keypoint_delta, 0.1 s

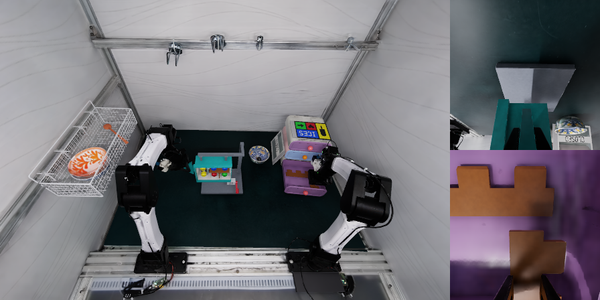R 463 815 472, 2 98 18, 100 -1 -10, 25. L -167 721 487, 42 91 -1, -1 2 100, 10. Camera 865, 1 76 64, 100 -1 0

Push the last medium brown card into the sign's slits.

R500453503509495521498495522 L500500500500500489500500510
